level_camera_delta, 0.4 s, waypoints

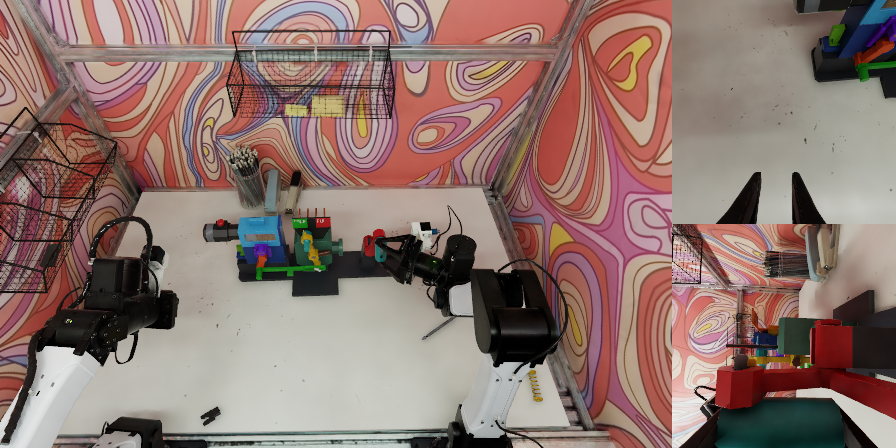R 105 738 532, -89 7 44, 8 100 2, 66. L -344 700 379, 4 79 61, 100 1 -7, 22. Camera 880, 0 77 64, 100 0 0

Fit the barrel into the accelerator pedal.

R500500500500501500491 L500500500500500500501
